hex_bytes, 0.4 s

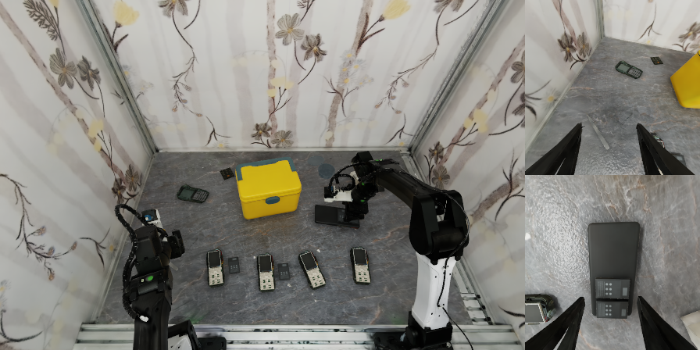R 285 847 520, -24 97 2, 15 2 99, 68. L -303 741 372, -22 59 78, 96 0 27, 70. Camera 904, -1 78 63, 100 2 0

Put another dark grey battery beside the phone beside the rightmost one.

7D980089B7E38037FE48980080080080080080042F
